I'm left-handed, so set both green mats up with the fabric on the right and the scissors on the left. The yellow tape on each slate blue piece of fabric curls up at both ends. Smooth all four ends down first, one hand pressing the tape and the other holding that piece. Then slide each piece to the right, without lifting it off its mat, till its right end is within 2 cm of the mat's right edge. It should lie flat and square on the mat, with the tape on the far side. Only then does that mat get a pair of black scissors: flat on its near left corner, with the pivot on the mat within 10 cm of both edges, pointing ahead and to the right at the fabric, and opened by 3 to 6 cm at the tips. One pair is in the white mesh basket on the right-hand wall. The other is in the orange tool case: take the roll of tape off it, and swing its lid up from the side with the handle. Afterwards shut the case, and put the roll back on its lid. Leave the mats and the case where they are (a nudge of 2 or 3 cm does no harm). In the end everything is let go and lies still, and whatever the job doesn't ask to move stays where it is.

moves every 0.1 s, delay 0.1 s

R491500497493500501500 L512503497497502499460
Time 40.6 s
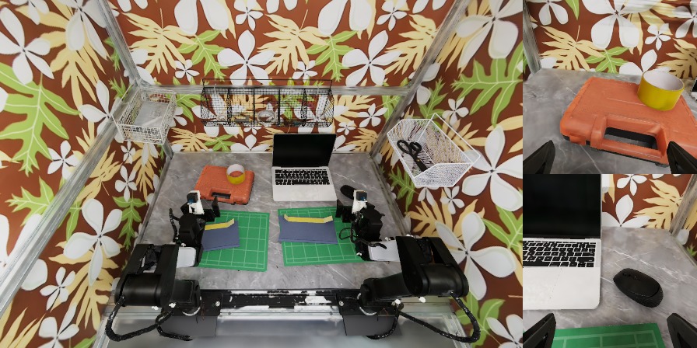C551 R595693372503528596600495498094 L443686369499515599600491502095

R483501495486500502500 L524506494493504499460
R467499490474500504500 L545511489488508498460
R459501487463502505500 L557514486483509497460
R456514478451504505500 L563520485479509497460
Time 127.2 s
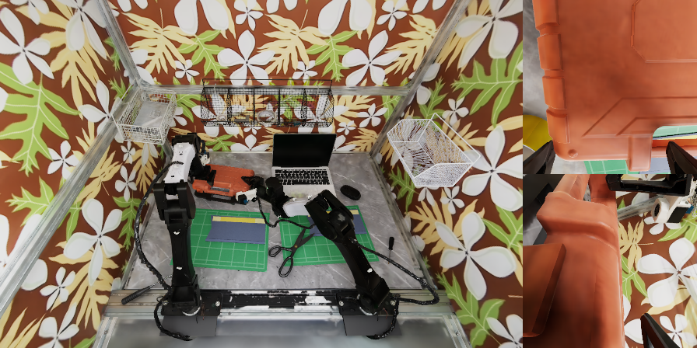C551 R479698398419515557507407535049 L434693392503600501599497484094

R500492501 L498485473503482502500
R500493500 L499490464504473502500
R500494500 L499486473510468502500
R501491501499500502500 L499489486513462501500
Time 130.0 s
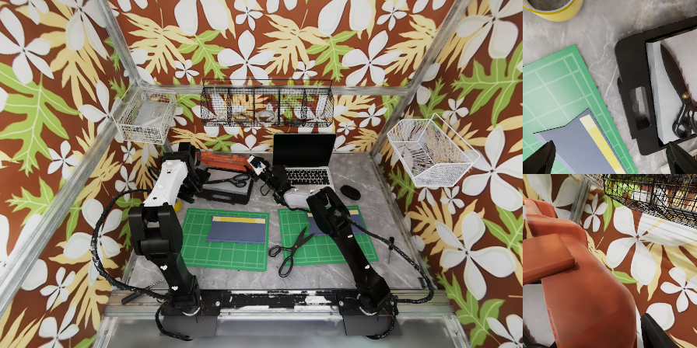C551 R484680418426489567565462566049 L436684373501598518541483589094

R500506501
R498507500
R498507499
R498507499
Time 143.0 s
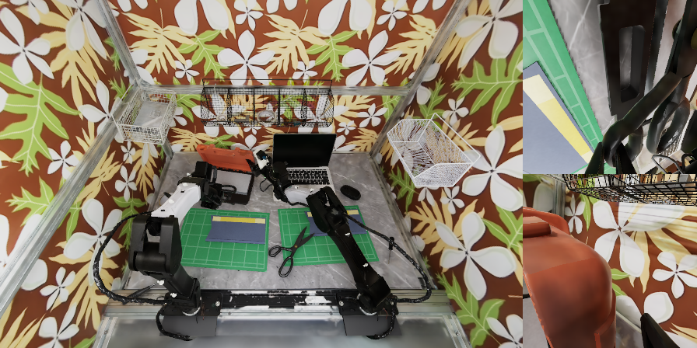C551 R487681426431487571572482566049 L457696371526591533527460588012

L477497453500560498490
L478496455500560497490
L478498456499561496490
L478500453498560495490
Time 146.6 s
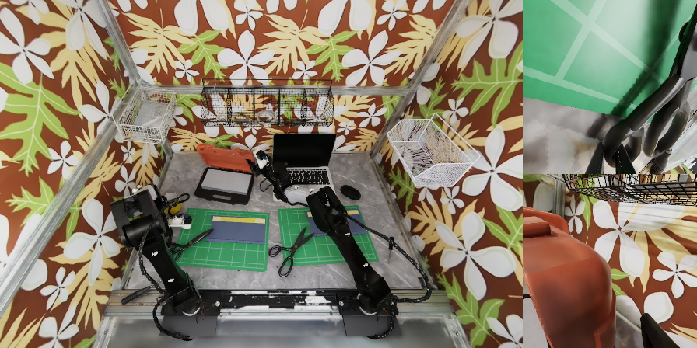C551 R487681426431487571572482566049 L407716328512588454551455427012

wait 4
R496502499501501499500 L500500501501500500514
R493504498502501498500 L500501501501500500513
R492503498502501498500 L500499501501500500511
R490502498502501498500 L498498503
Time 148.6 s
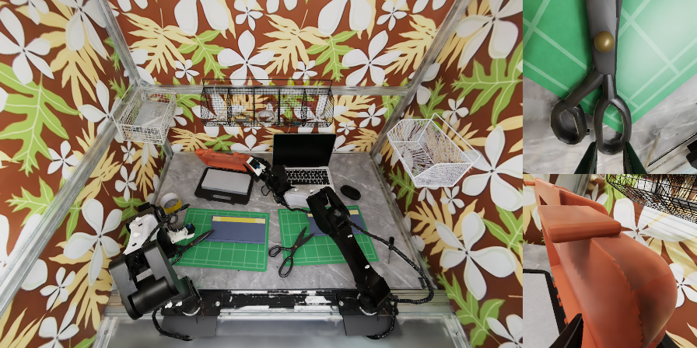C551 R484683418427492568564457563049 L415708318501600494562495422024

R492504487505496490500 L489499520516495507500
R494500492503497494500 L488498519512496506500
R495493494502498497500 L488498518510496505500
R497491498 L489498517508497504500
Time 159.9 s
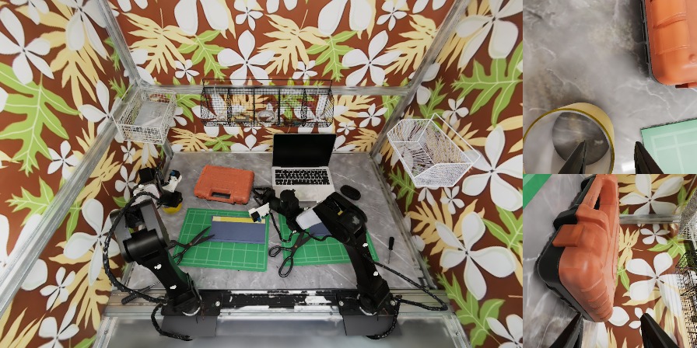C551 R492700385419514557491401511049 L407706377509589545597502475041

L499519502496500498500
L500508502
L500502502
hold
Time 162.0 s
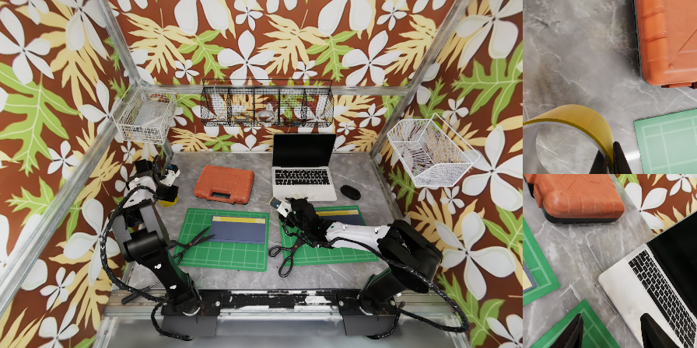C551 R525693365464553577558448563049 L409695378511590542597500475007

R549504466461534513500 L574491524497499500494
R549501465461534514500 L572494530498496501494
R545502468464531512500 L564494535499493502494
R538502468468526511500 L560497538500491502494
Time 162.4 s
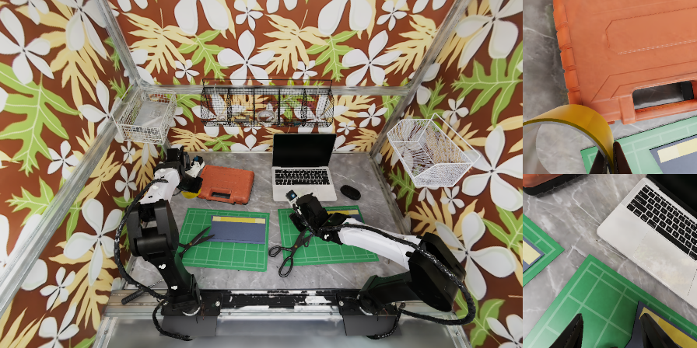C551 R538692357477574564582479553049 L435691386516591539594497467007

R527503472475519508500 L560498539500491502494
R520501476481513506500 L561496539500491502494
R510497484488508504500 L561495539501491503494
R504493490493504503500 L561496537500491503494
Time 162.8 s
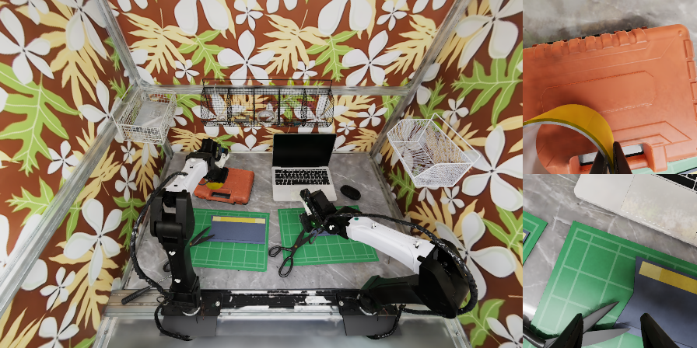C551 R547694350483586549592496538049 L460692400516591539594497467007

R501491495497502502500 L552502531500491503494
R501490498 L543508526499492503494
R501490499 L518514513498492504494
R500489500 L500516506498492504494
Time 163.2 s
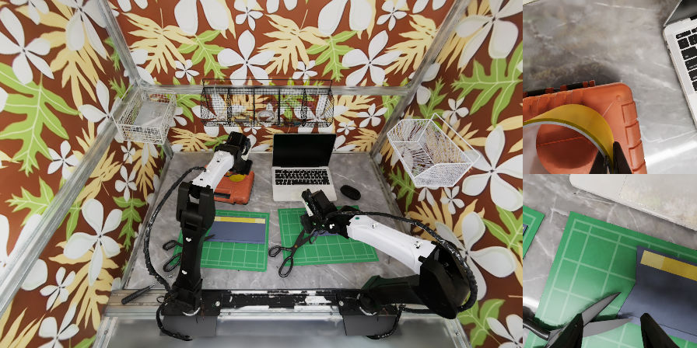C551 R548695348484588545593499536049 L483693410517590540595497468007

R500491501 L487510501499493504494
R500494501 L486504502501494504494
R501499499 L487504501500495504494
L487504500500496503494
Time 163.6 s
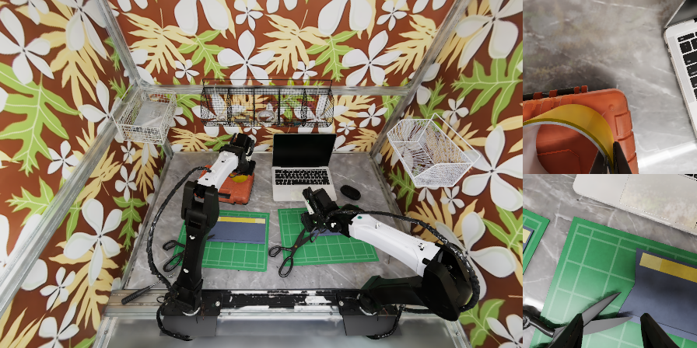C551 R548692349483587546594500535049 L484696411515591540596497471007

L488504500500496503494
L488504500500496503494
L489503499499496503494
L490503499499497503494
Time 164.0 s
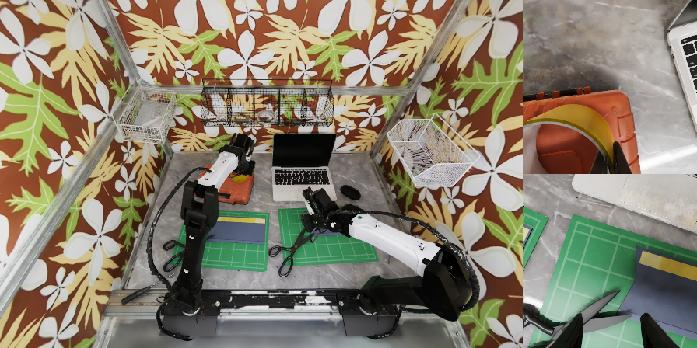C551 R548692348483588545594500535049 L483696412514590541596498472007

L491503498498498502494
L493503498
L495503497
L497502497
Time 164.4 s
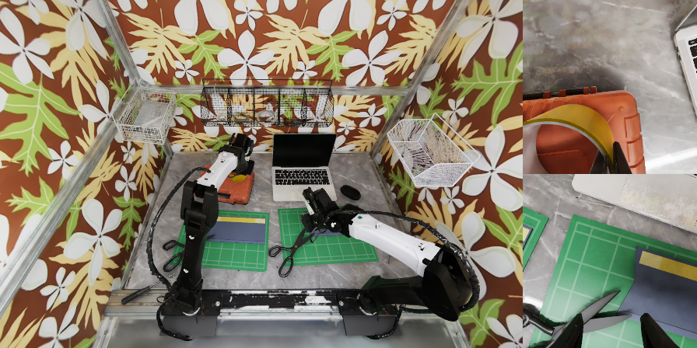C551 R548692348483588545594500535049 L482696412512590541596500474007

L498502497
L499502497
L500502497
L501501498
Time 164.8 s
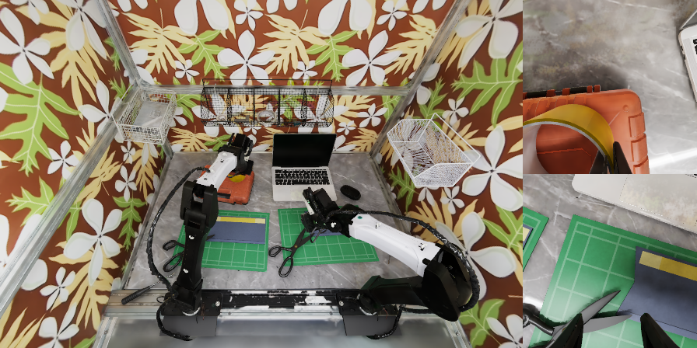C551 R548692348483588545594500535049 L481696412511591541597500474007

L501501498
L502501499
L502501499
L502500499
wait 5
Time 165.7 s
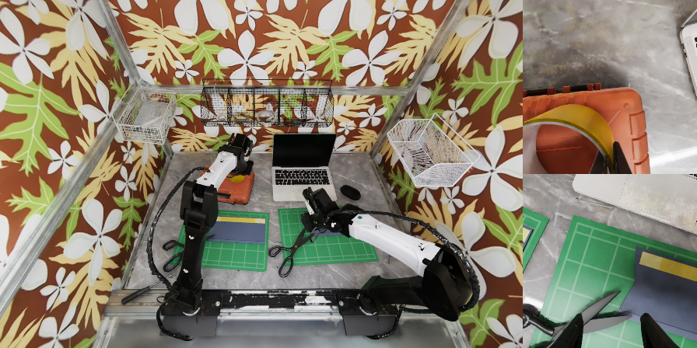C551 R548692349483587545594500535049 L481696412510591540597500474007

L502500501
L502500501
L502500501501500500534
L502500501501500500534
L502500502501500500525
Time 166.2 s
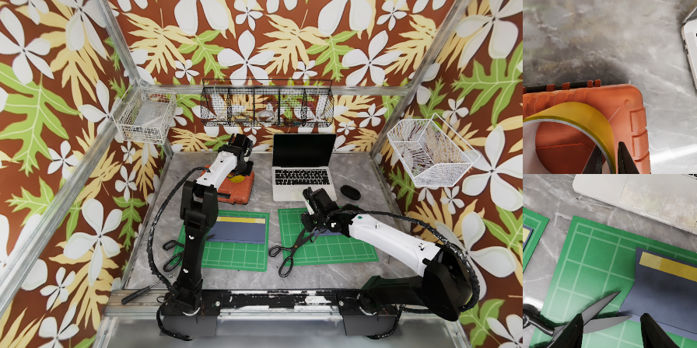C551 R548692349483587546594500535049 L480697410510592538597500474027

L503498505503500499500
L503497506503500499500
L503497506503500499500
L505485505506501498500
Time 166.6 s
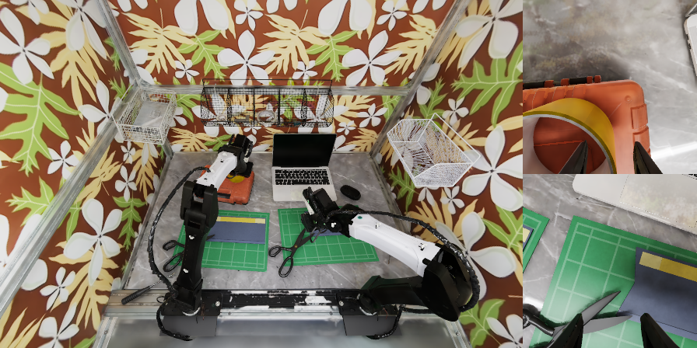C551 R548692349483587546594500535049 L480697410510592537597500474040

L506473503507501497500
L503460497509501497500
L498445491511500497500
L483446473508497497500
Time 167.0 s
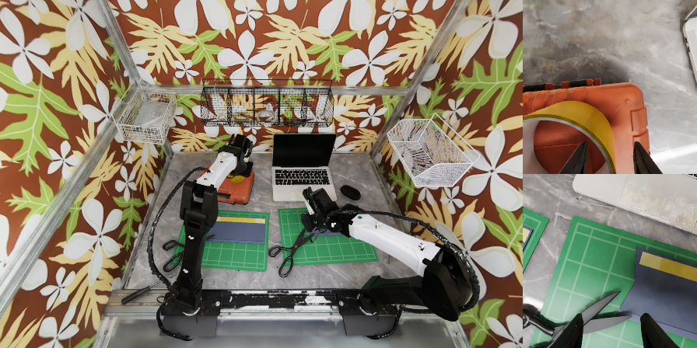C551 R548692349483587546594500535049 L480696410510592539597500474040

L470451460504495498500
L459464448500493499500
L451474446497491500500
L448482442495490501500
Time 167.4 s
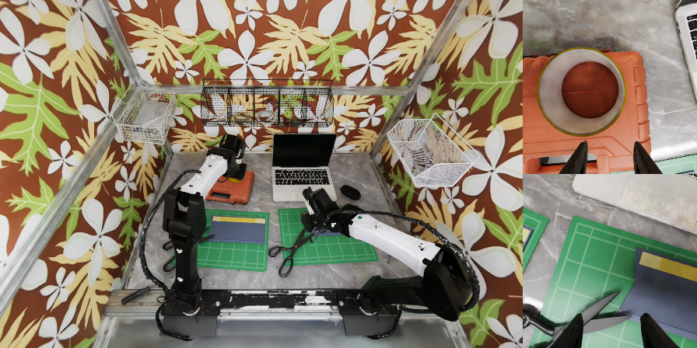C551 R548692349483587546594500535049 L474686399510591541597500476040

L450484441494490501500
L458485447495492501500
L464485454496493500500
L475487465497495500500
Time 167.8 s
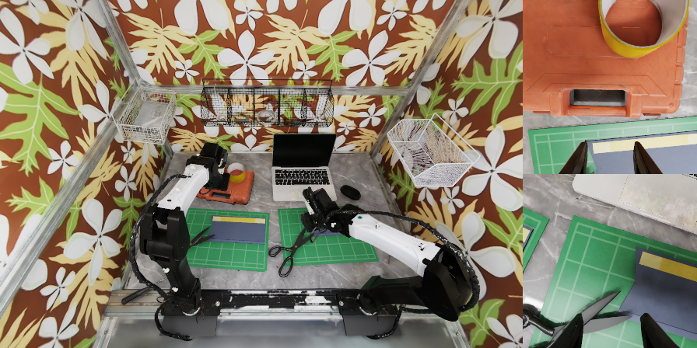C551 R548692349483587545594500535049 L457684380504594534599500488040

L481490472497497500500
L490491482
L494492488
L497492492
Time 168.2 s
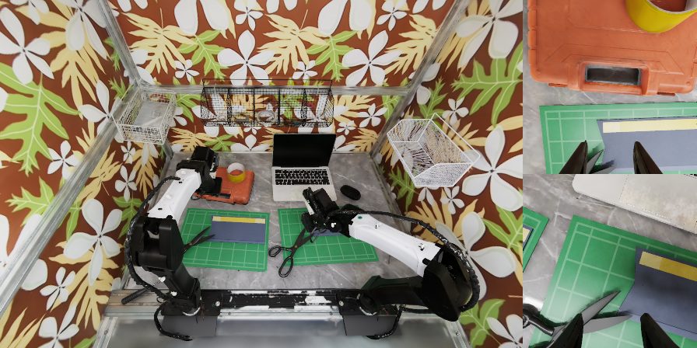C551 R548692349483587545594500535049 L452683373502595531600500492040

L498491493
L498491493
L498491493
L498492494
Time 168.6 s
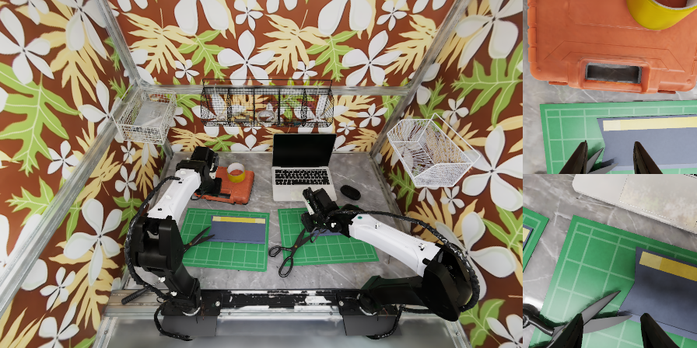C551 R548692349483587545594500535049 L451682372502595531600500492040

L499495496
L500499498
hold
hold
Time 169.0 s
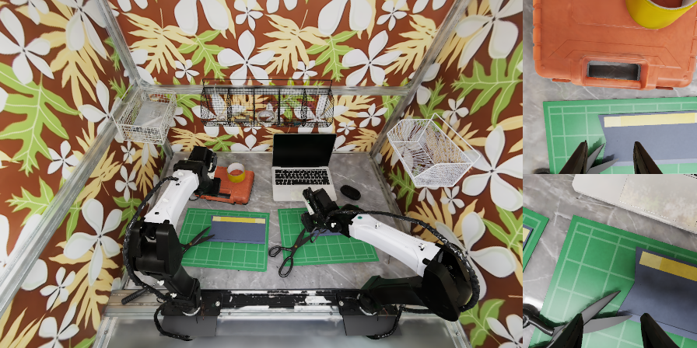C551 R548692349483587545594500535049 L451680371503595532600500491040

hold
hold
hold
hold
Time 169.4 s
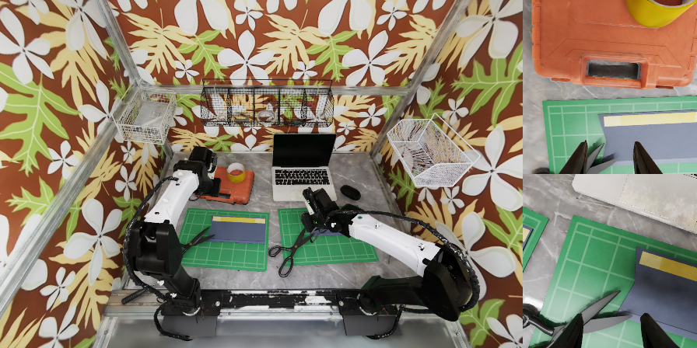C551 R548692349483587545594500535049 L451680371503595532600500491040

hold
hold
hold
hold
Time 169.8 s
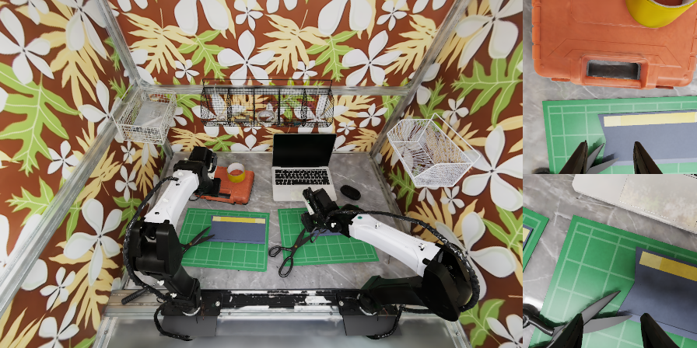C551 R548692349483587545594500535049 L451680371503595532600500491040

hold
hold
hold
hold
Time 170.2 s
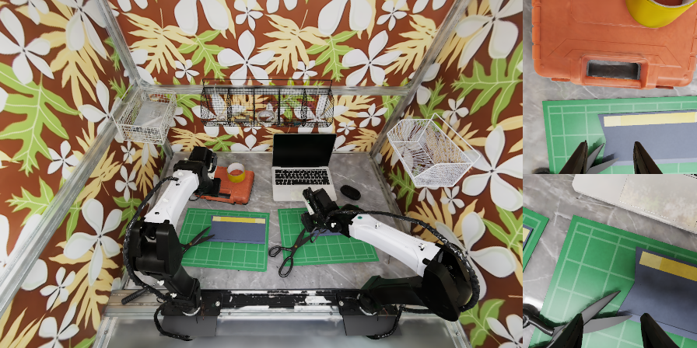C551 R548692349483587545594500535049 L451680371503595532600500491040

done
